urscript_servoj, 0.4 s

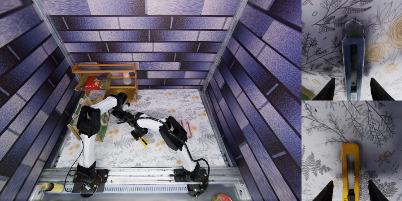R joints 53 122 91 -59 0 12, 242 17 24, 1 1 -100, 65 -76 0, 56. L joints -19 125 97 -63 -2 13, 397 179 24, 1 4 -100, -53 -85 -3, 55. Camera -136 -59 880, 64 0 -76, -1 -100 0
servoj([0.9292, 2.1241, 1.5894, -1.0293, 0.0017, 0.2053]) # right
rq_move(103) # right
servoj([-0.3304, 2.1891, 1.7011, -1.0923, -0.0269, 0.2230]) # left
rq_move(104) # left

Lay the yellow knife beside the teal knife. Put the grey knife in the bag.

servoj([0.9319, 2.1474, 1.5794, -1.0228, -0.0006, 0.2080]) # right
rq_move(119) # right
servoj([-0.3338, 2.2069, 1.6916, -1.0623, -0.0291, 0.2286]) # left
rq_move(121) # left
